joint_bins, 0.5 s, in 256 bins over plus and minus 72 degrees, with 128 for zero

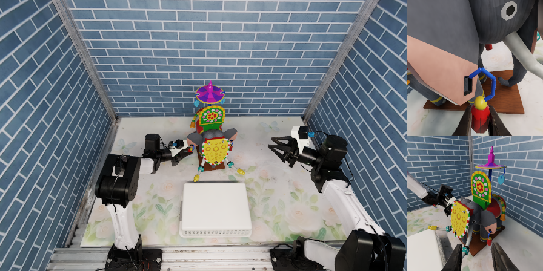R joints -10 68 46 14 -70 -8, 325 -206 302, 50 86 -5, 86 -51 0, 34. L joints -6 113 55 30 59 41, 428 116 106, 36 -90 -25, -92 -29 -27, 19. Camera -123 63 882, 64 -2 -77, -1 -100 1

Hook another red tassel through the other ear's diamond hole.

128 128 128 128 128 128 95 128 128 128 128 128 128 33
